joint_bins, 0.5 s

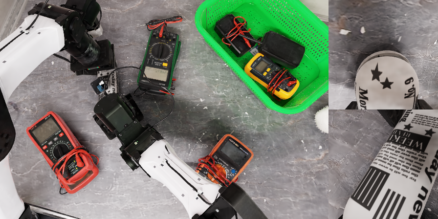R joints 58 135 92 -1 7 5, 338 193 15, 48 54 -69, 75 -66 1, 55. L joints -3 124 94 -56 13 -24, 429 240 36, 7 -22 -97, 33 -91 23, 51. Camera 153 3 750, 28 7 -96, 25 -97 0

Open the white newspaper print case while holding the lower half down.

128 128 128 129 130 129 150 158 120 94 161 201 150 30
